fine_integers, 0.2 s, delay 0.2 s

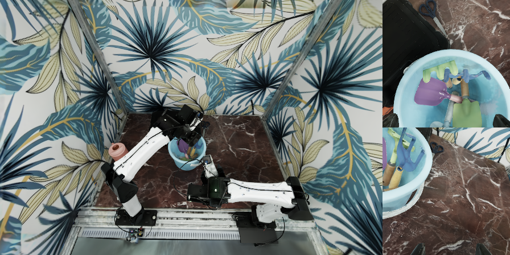R 181 -73 236, 86 -13 -49, 9 -91 40, 46. L 336 44 290, 49 -27 -83, -66 -74 -15, 88. Camera -97 47 886, 62 -1 -78, 1 -100 3
18116,-7322,23607,24380,3980,13725,4550,33591,4412,29036,27196,-11073,8939,8759

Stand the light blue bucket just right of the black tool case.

19622,-6821,24238,26601,1942,11918,4464,29676,11098,29959,27870,-9606,7741,8866
